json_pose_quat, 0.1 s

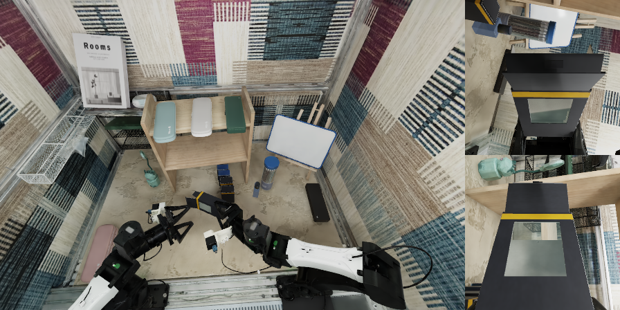R 218 4 236, 72 68 -15, 21 0 98, 61. L 200 111 235, 56 -81 -15, 21 -3 98, 92. Camera -83 -31 900, 64 -4 -77, -6 -100 0
{"right": {"position": [0.218, 0.004, 0.236], "rotation": [0.213, 0.348, 0.675, 0.614], "gripper": 0.061}, "left": {"position": [0.200, 0.111, 0.235], "rotation": [0.636, 0.704, 0.281, 0.145], "gripper": 0.092}}

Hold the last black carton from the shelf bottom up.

{"right": {"position": [0.214, 0.004, 0.239], "rotation": [0.207, 0.343, 0.671, 0.624], "gripper": 0.059}, "left": {"position": [0.205, 0.112, 0.242], "rotation": [0.643, 0.691, 0.291, 0.153]}}
